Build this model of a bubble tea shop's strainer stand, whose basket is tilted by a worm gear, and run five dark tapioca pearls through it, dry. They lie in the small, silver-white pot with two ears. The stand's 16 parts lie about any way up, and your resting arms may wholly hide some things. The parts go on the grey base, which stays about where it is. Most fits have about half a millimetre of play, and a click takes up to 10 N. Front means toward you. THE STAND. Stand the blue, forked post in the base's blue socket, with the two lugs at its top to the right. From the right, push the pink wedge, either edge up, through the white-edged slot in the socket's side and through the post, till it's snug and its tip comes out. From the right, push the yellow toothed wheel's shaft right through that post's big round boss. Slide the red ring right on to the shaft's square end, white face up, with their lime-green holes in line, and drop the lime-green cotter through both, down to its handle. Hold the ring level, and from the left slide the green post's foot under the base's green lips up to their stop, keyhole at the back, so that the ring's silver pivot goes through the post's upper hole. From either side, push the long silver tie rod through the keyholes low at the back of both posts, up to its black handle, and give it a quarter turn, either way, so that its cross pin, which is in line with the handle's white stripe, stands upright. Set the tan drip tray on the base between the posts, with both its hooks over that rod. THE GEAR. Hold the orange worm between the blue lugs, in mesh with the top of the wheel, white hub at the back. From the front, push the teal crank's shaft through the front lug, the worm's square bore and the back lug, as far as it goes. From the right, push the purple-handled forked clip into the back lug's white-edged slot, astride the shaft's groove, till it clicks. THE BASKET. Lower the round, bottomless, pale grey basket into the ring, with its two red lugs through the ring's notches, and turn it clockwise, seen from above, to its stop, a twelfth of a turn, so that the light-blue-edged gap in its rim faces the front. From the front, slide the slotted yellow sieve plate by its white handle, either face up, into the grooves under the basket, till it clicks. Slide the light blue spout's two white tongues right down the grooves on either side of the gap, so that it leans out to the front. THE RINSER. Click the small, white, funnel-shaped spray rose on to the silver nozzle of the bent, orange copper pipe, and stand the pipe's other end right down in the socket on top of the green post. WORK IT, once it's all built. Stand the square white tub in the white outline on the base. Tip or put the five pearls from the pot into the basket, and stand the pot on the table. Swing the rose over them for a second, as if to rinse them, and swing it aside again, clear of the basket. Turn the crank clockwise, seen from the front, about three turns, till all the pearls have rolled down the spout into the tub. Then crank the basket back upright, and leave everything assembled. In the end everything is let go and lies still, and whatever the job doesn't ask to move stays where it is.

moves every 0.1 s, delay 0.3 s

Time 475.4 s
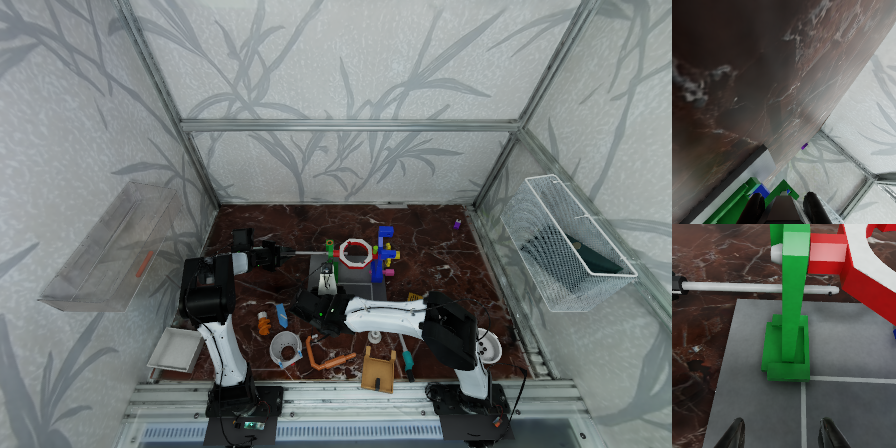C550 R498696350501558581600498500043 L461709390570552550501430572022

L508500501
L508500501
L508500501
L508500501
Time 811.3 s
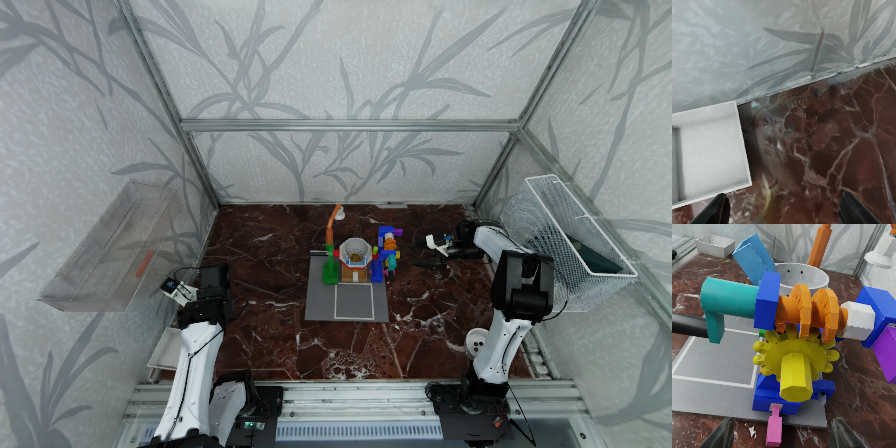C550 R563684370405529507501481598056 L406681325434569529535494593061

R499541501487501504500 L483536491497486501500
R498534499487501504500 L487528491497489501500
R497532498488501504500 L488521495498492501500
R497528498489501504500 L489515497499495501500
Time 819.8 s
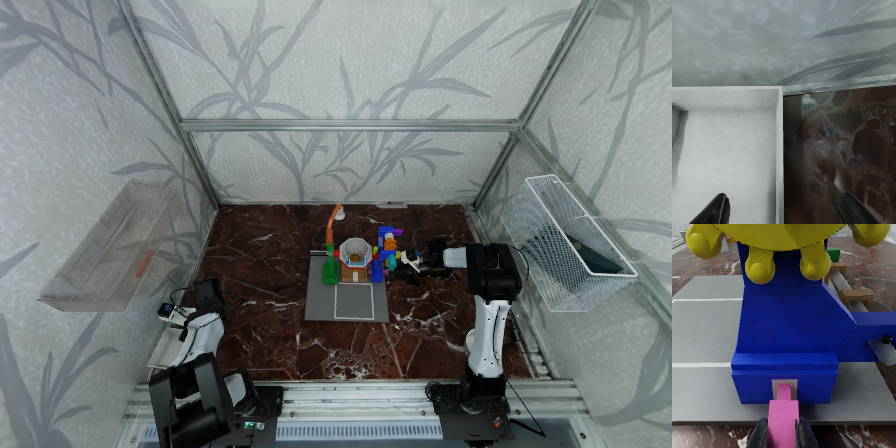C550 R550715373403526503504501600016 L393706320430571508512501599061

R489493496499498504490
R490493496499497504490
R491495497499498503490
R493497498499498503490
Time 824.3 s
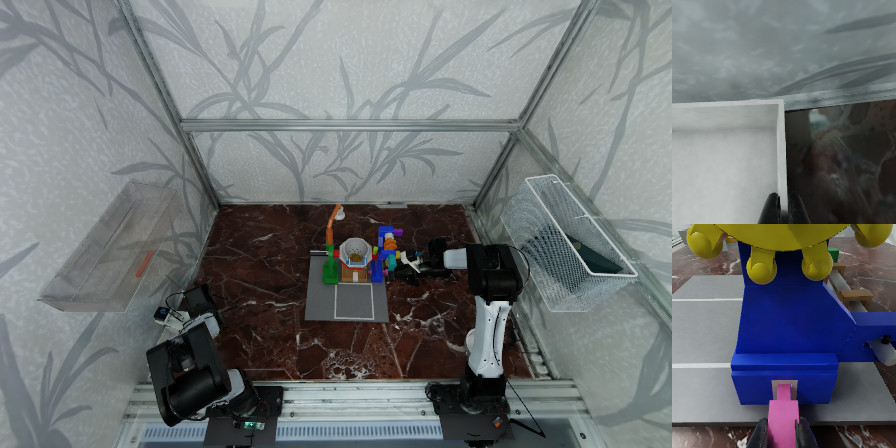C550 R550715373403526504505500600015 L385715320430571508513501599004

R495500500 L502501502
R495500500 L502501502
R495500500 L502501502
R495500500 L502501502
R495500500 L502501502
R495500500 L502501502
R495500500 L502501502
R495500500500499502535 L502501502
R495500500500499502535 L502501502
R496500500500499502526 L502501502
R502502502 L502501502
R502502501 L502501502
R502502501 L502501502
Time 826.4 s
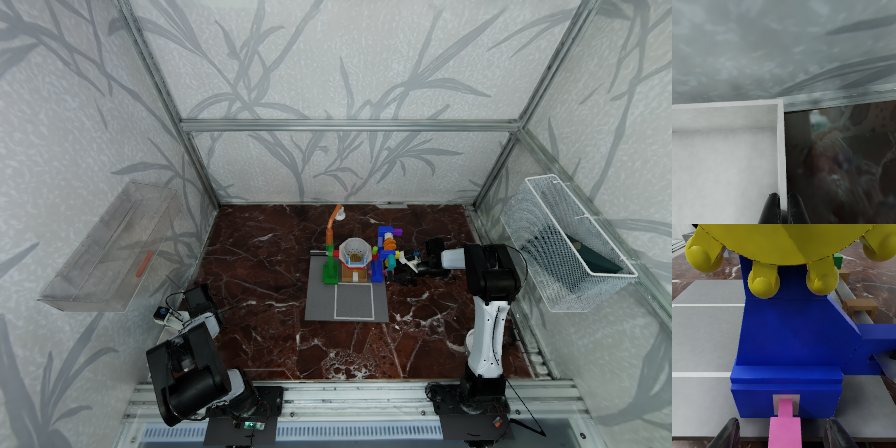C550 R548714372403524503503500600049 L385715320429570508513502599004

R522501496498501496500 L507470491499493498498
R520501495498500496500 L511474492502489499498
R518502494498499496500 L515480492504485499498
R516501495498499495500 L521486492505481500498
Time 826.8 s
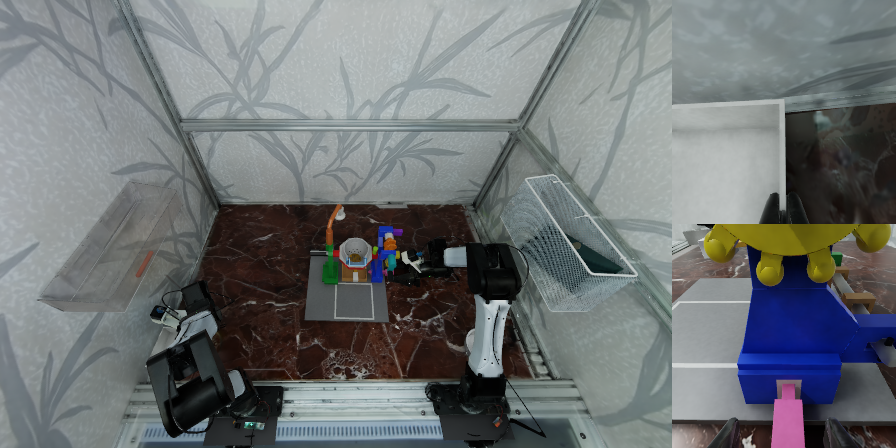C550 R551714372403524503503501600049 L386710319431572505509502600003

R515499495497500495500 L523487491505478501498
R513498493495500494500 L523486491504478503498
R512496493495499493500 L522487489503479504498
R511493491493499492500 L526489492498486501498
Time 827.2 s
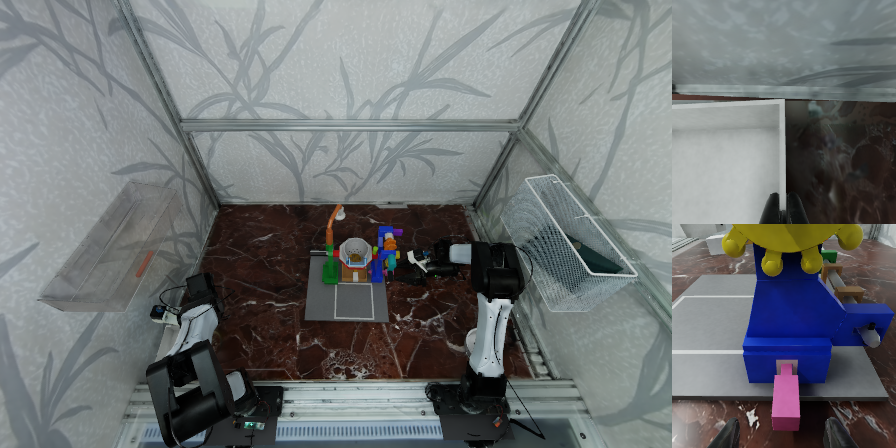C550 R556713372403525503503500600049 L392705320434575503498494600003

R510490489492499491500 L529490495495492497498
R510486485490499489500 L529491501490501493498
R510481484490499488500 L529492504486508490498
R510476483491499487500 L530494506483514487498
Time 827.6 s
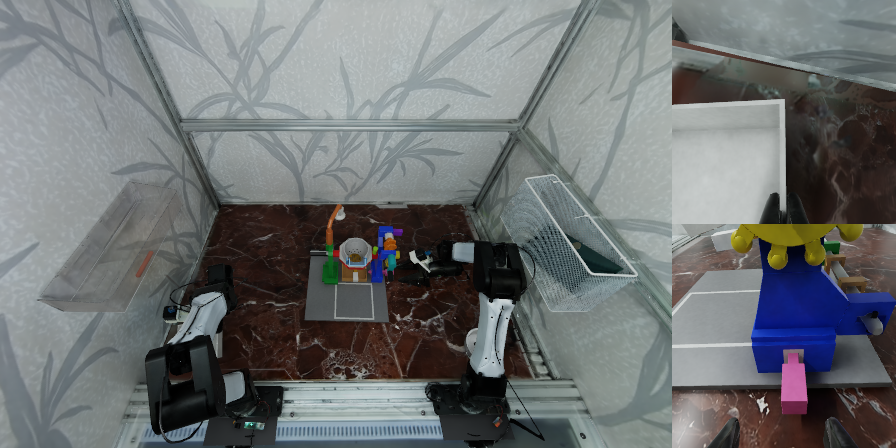C550 R558714370404529501503505600049 L401703323437577498483488598003

R509476481490499487500 L531496507482518486498
R509478479490499486500 L530497507482521485498
R508480477489499486500 L529497506481523485498
R508482476488500486500 L529497505482525484498
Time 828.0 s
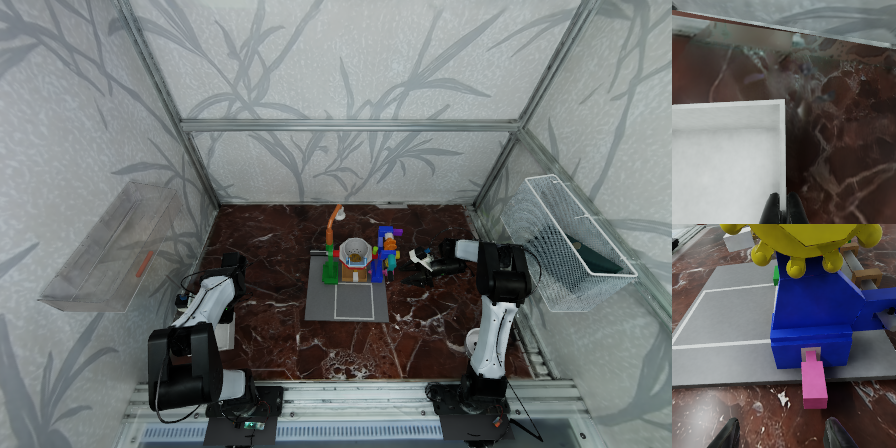C550 R559711367407536498502511599049 L409701328444583497487494599003

R509483474488500486500 L529496505482526484498
R508484472488500486500 L529496504483527484498
R507484472488500486500 L529495504484527484498
R507484471489500486500 L529495503486527484498
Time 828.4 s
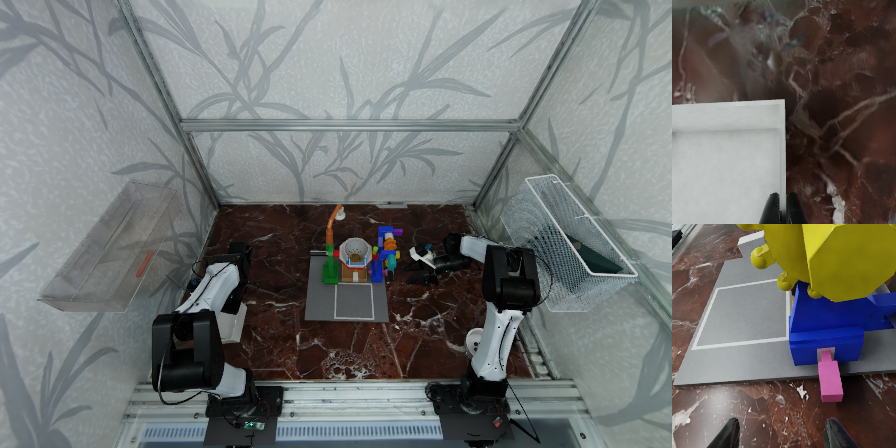C550 R561704364412546495503518598049 L419701335459591498508506600003

R507484471489500485500 L528495503487527484498
R508485470489501485500 L528495503488528484498
R509485470490502485500 L527494503489528484498
R509486469490502485500 L528493502490528484498
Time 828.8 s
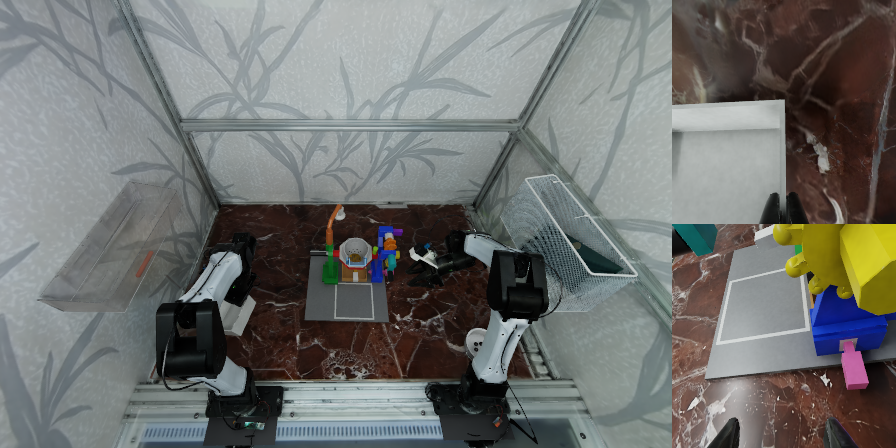C550 R563700359417555491506524597049 L427700341474597498531511594003

R510487470490502485500 L528493502492528484498
R510488470491502485500 L528492502493528484498
R511489470491503485500 L528492502494528484498
R512488469491503484500 L529491502495528485498
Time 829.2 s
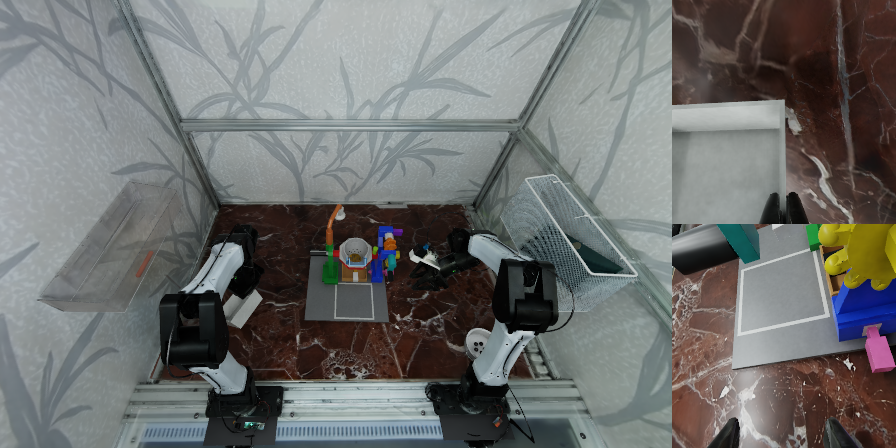C550 R564697353423563489510529595049 L433699345487599497550509586003

R512488469491504484500 L530490502496528485498
R512489470492504485500 L530490501496527485498
R512491471492503486500 L527491499497525486498
R511493474493503488500 L522492497497521489498
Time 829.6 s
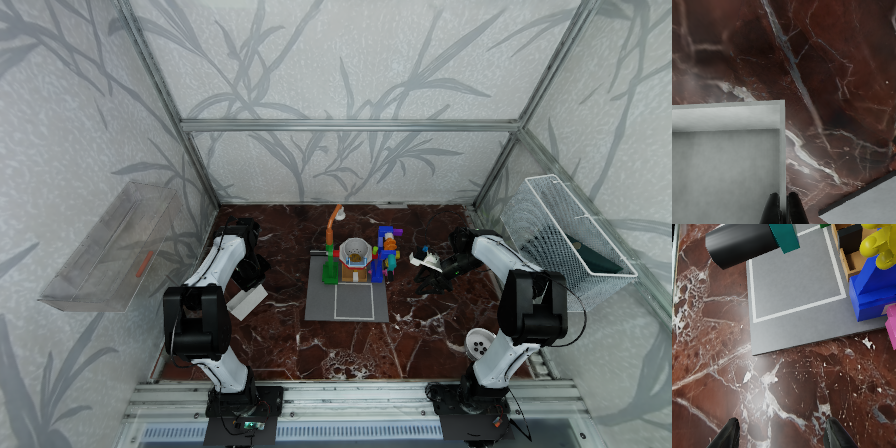C550 R566693347431572487517532593049 L442697350504600497571499570003

R511495477494502489500 L520493495497518491498
R510496479495502491500 L517493494497516493498
R509495481496502492500 L515494494497514494498
R508495482496502492500 L513495494497512495498
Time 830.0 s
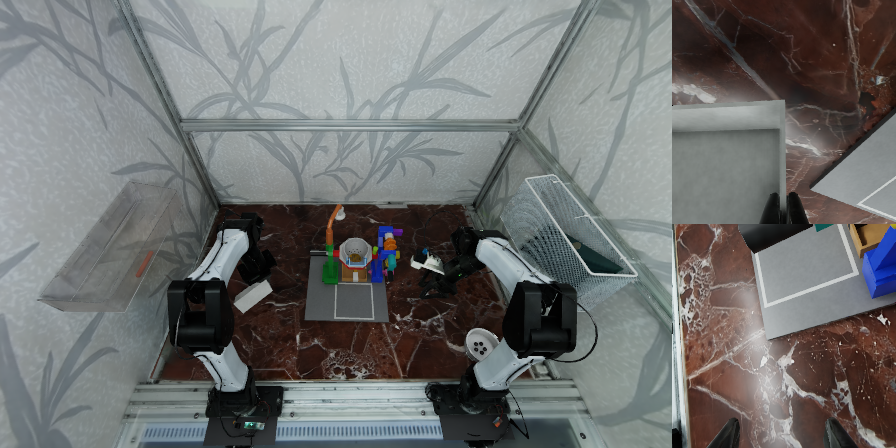C550 R568690342438577486523534591049 L449695353515599496583489555003

R507495483497501492500 L513495494498511495498
R507495483497501493500 L513495494498511495498
R507495484497501493500 L511495494498510496498
R507496486497501494500 L509496494497508497498
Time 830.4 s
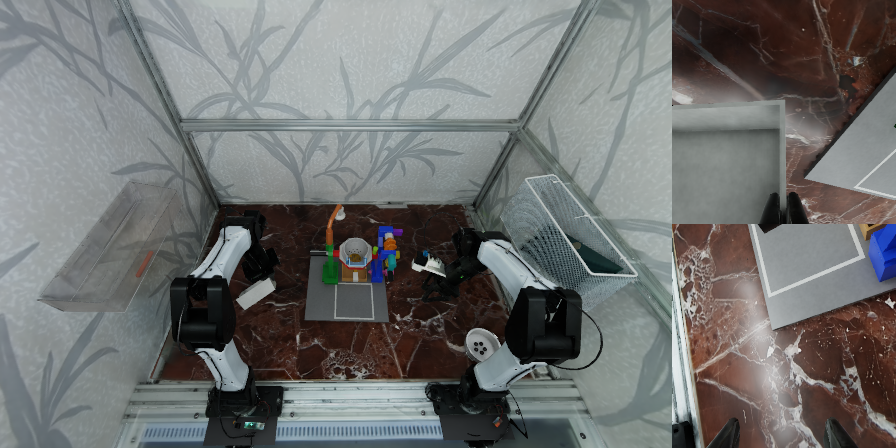C550 R569690340442580486526535590049 L452694354520598495587484547003

R506497487498500495500 L506497493497506498498
R506497488498500496500 L504498492497505499498
R505497489498500497500 L504498492497505499498
R505496489498500497500 L504498492497505499498
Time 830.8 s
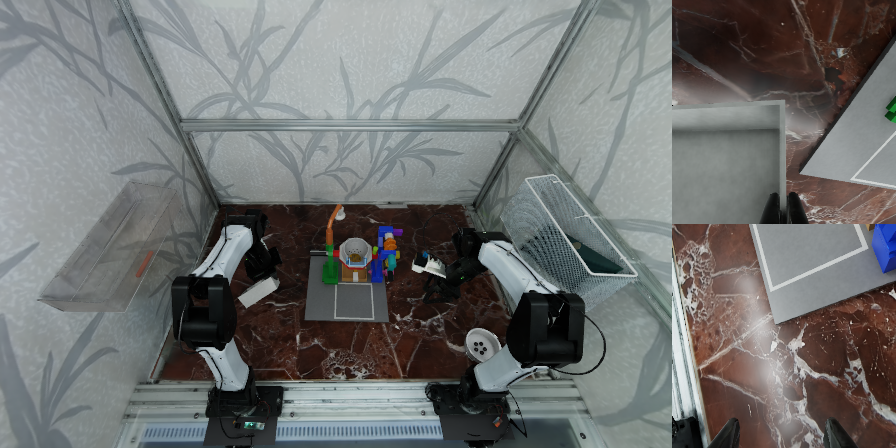C550 R569689338444582485528535589049 L454693355523597495589481542003

R504497491499500497500 L503498493497504500498
R503498494 L502498496498503500498
R502500497 L501499498
hold
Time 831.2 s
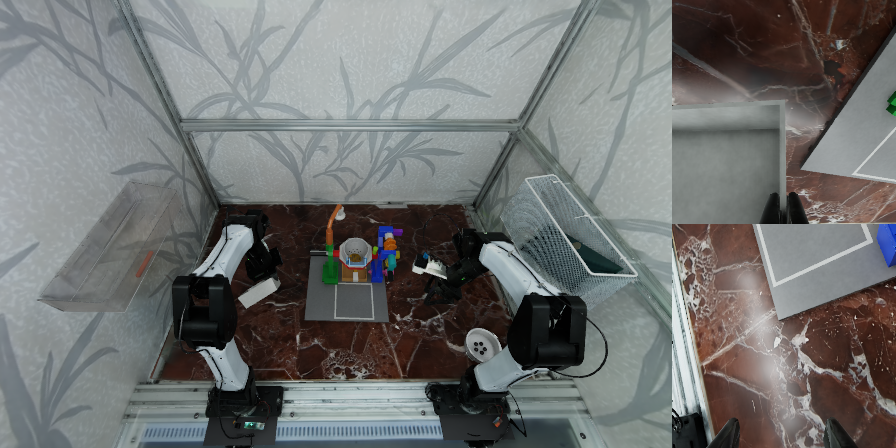C550 R570689337445582485529536589049 L455693354523597493590481540003

hold
hold
hold
R503499495499501497500 L510498502501505497498
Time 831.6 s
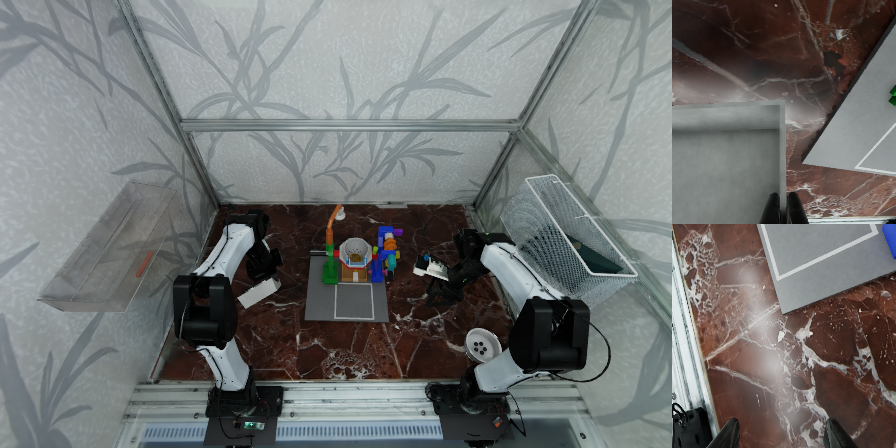C550 R571688335447583484529535589049 L456692353523597491591482538003

R506497489498503494500 L521496504502511494498
R508494483498504491500 L531495504502516492498
R510492481498504489500 L537495502501518492498
R510493480498505488500 L537498497500516497498
R511496480497505488500 L536502493499514502498
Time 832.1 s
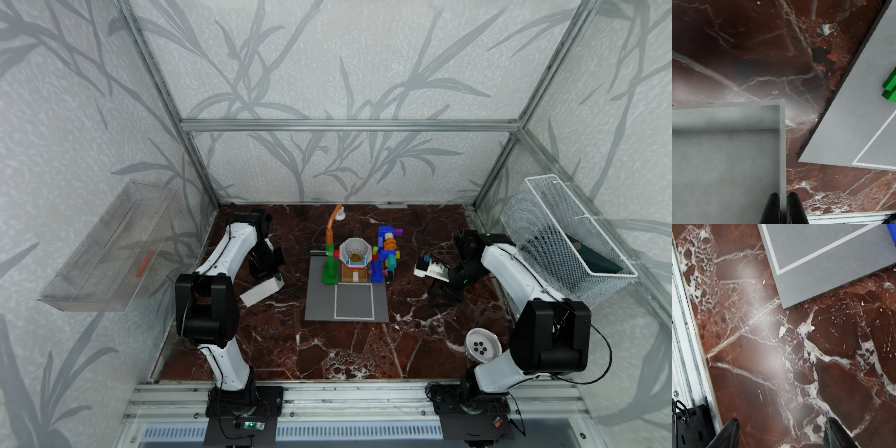C550 R572688334450585484532536588049 L459692353525596490592479532003

R511498481496505488500 L536506488499510507498
R512498483497505489500 L534509486500507511498
R509499488498504492500 L521508490501502510498
R509500488498504492500 L518509488503498514498
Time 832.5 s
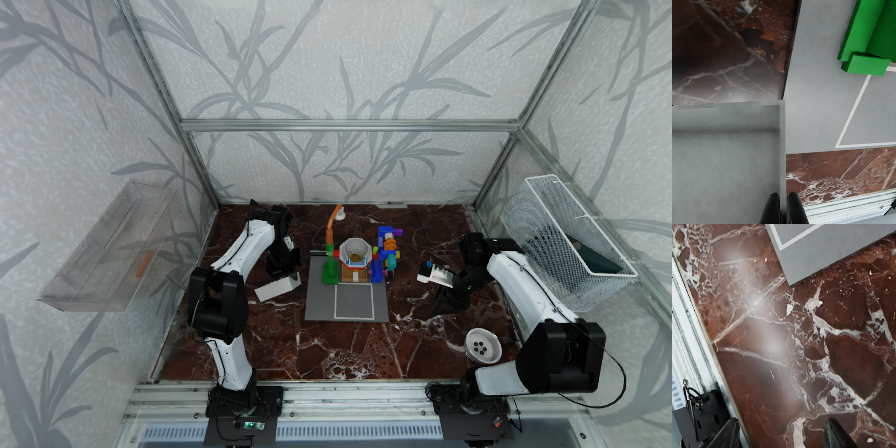C550 R575686328459590485540532586049 L473692353526595485596476513003

R509499488498504491500 L517512486505496517498
R507500490499503492500 L512511488505495516498
R509499489499504491500 L513512483507494518498
R511500488499505491500 L510512482510492520498
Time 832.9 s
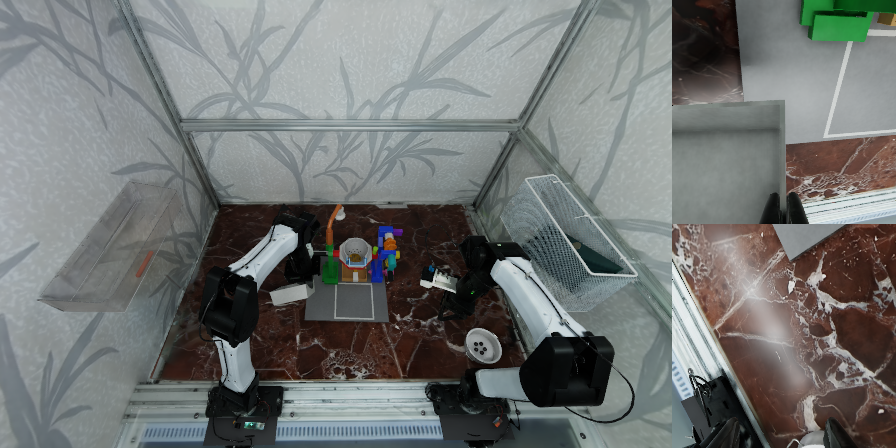C550 R577685323466593485546530583049 L484693347516597483599485504003

R512500487498506489500 L507513479515490523498
R513501486498506489500 L508510477519489522498
R513501488498506489500 L505506481523488519498
R514502488499506489500 L502500487528487516498
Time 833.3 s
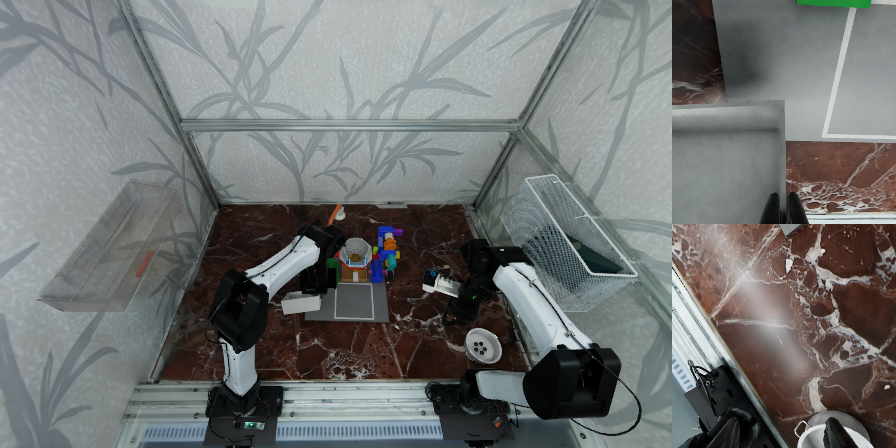C550 R580685320473595486552527581049 L491697339499599487600502503003

R514503490499506488500 L501495491531487512498
R514504490499505488500 L501493492533487510498
R514504493499506488500 L502492493534489506498
R514505494499506488500 L503491494535490503498
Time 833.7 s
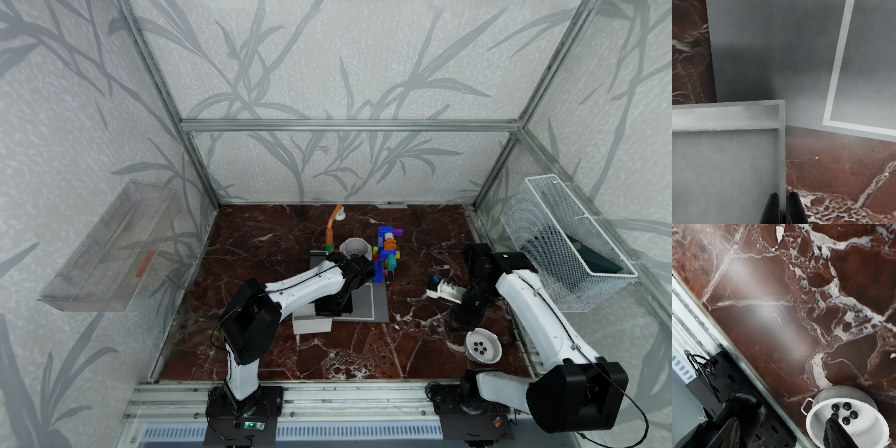C550 R583685316481597485559523577049 L497701329481598499598519505003

R514506497499506489500 L505489496535491499498
R513507499500505489500 L507487498535492495498
R513508501500505489500 L510486499535494491498
R512509502500505489500 L512485499534496489498
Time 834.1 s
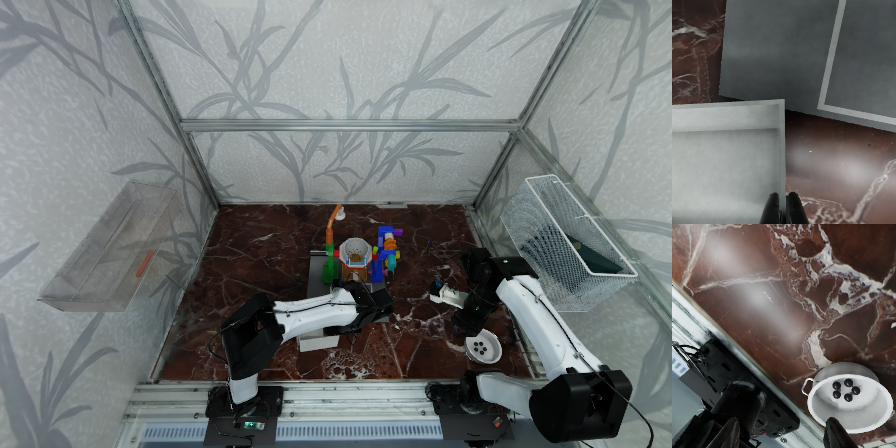C550 R587686313492598484566517573049 L501702321471592525595526516003

R513510504500505489500 L515485500532498487498
R513512506499505489500 L518485501531499485498
R513513506499505488500 L520486503527501485498
R513514506498504488500 L523486504524503485498
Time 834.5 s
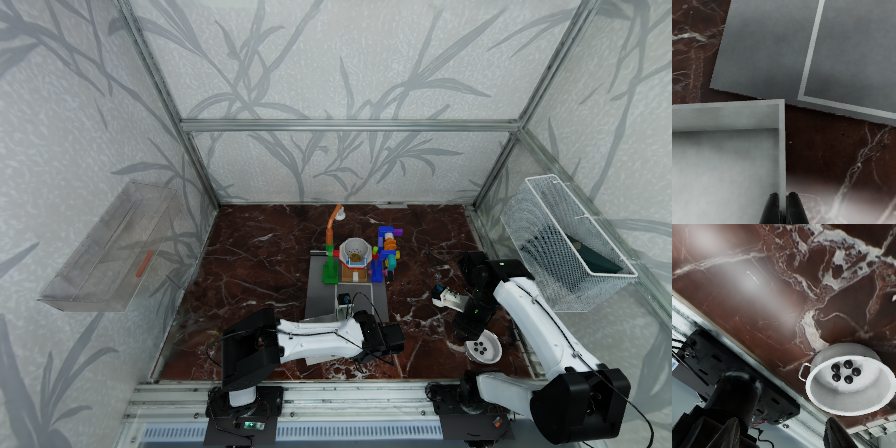C550 R591689311501598481571512569049 L506701315475584548596516521003

R514514506498504487500 L527488510520505487498
R515515506499504487500 L530492515517507489498
R515516505499504487500 L531499522510508494498
R515516505500503487500 L532506527505510499498
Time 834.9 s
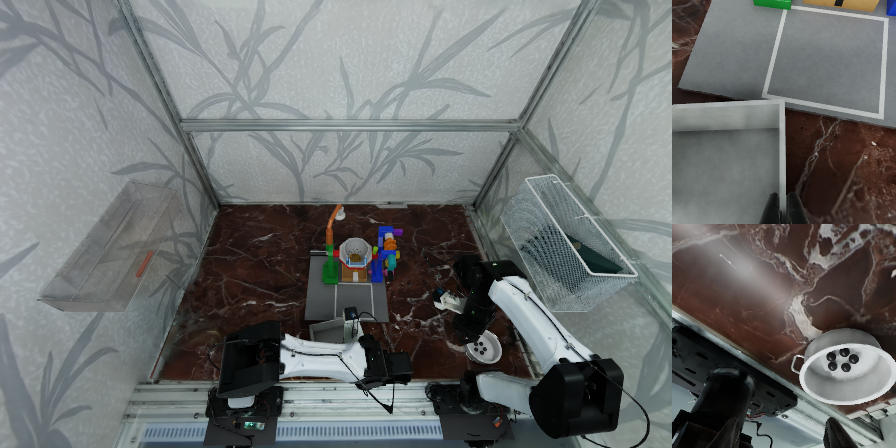C550 R594692310510597477575508565049 L513700312488576564598501518003

R513515505500502489500 L530508536503510502498
R512514505501502491500 L531504543503510501498
R510513505501501492500 L531501545502511500498
R508510506501501494500 L525499535503509500498
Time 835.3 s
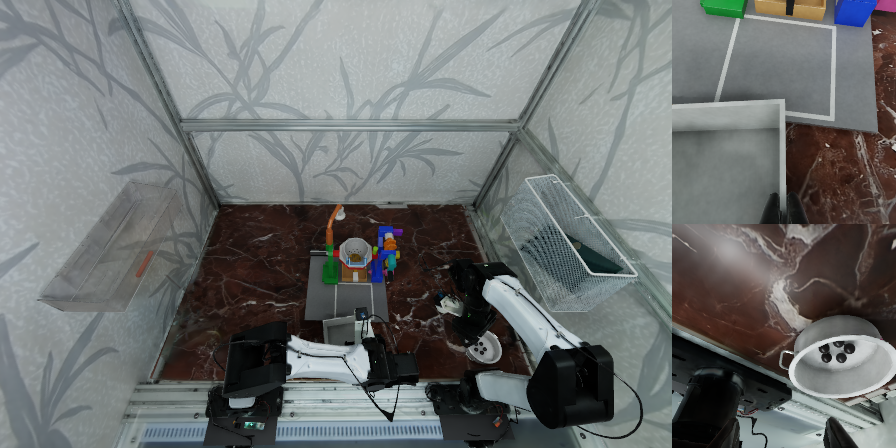C550 R597696309518595473578503562049 L521701314497573568599495510003

R506510505501500496500 L521498536503508500498
R505510504 L517499539504506500498
R505510503501498498500 L515499543504505500498
R504508504 L512498538505503499498
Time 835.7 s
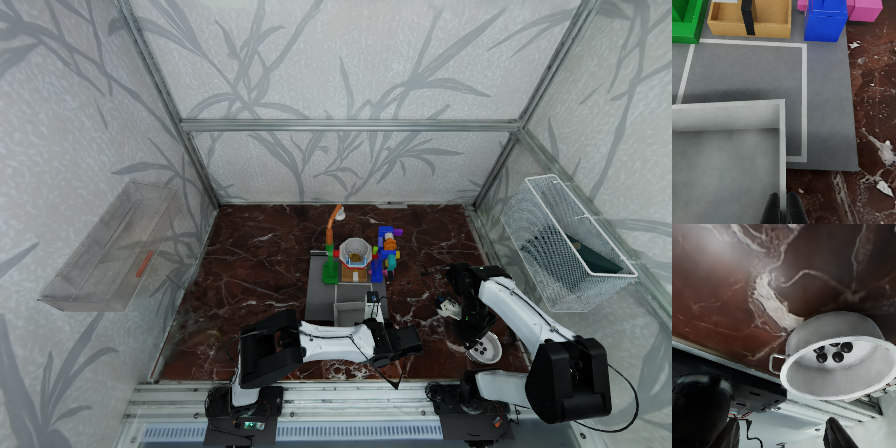C550 R600700308524593471579498561049 L528704326501574567600497502003

R504508504 L511497532505503499498
R504509504 L510497527505502498498
R504509503501498499500 L509497526505501498498
R504508504 L506497525505500497498
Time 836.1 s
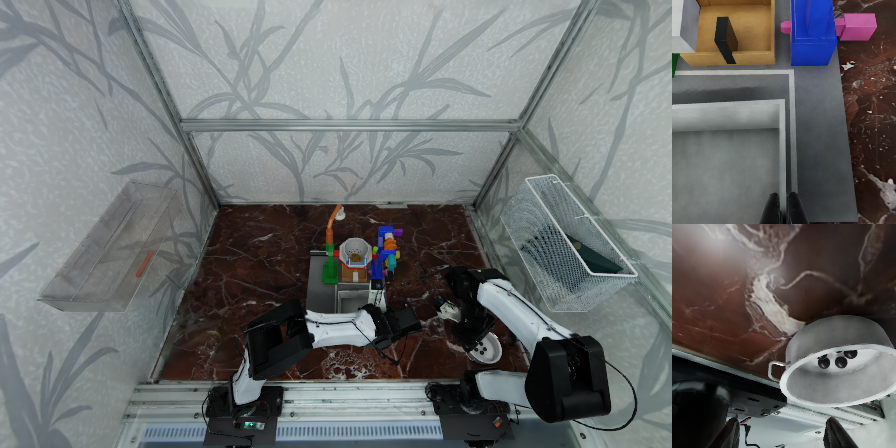C550 R600702307525592471579498561049 L531706337502574567600500497003

R504506505 L505496522505500497498
R504505503 L503498517505499497498
R504505502500499500500 L502500513505498498498
R504505500 L500502510505498498498
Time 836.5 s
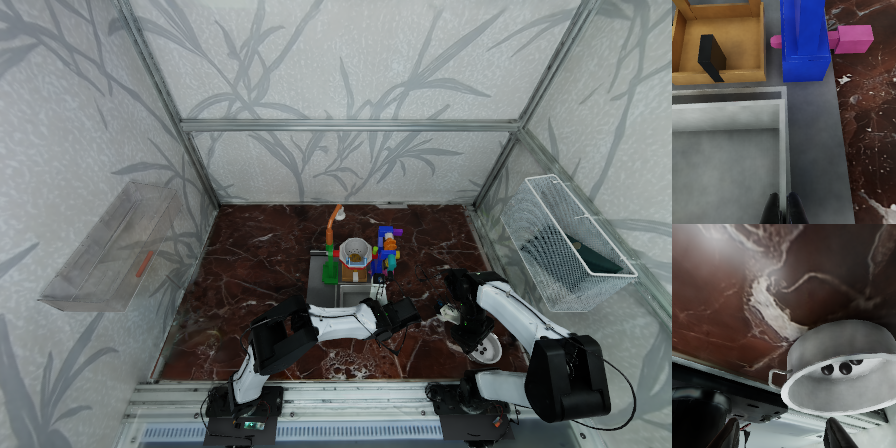C550 R600705307525592470579498561049 L533707342503574567600501495003

R504505500500499499500 L498504510505497499498
R503505500 L497502510505497499498
R502503502 L496502509505497499498
R502502504 L495501509505497499498
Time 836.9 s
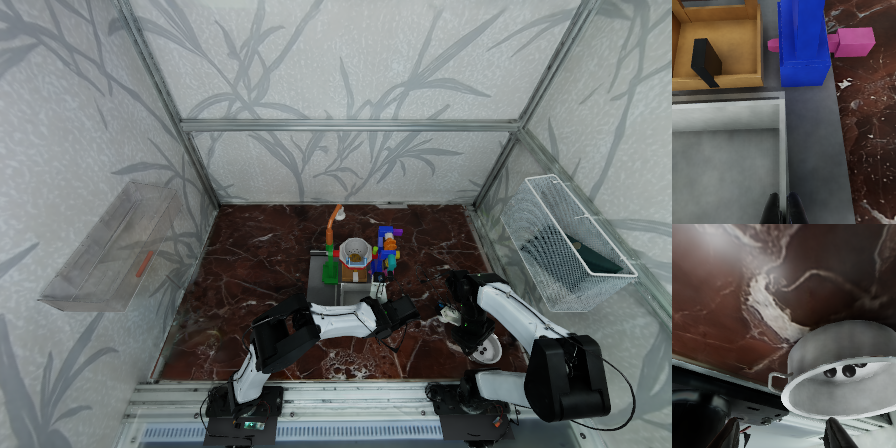C550 R601706306525592469580499560049 L533709343503574567600501494003

R502501505 L495499509505497499498
R502501504 L495499509505497499498
R502501504 L495499509505497499498
R502501504 L495499509505497499498
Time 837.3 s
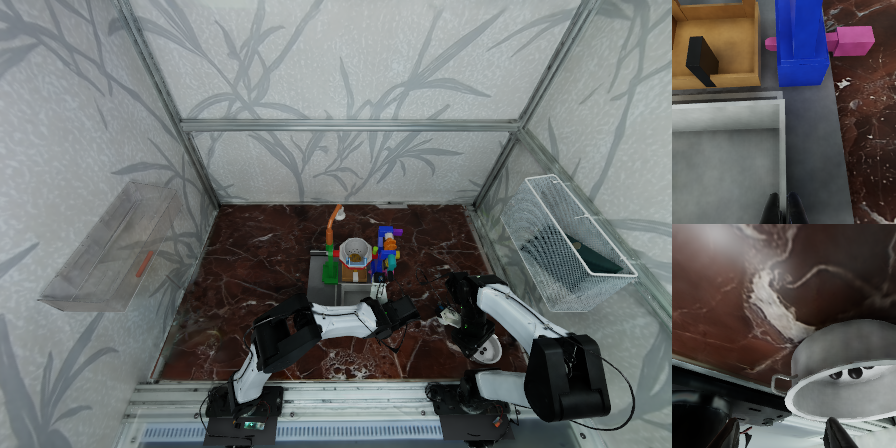C550 R601707305525592468580499560049 L534709343503574567600501494003

R502500503 L495498508505497500498
R501500501 L497497507504497500498
L498497505503498500498
L499498503
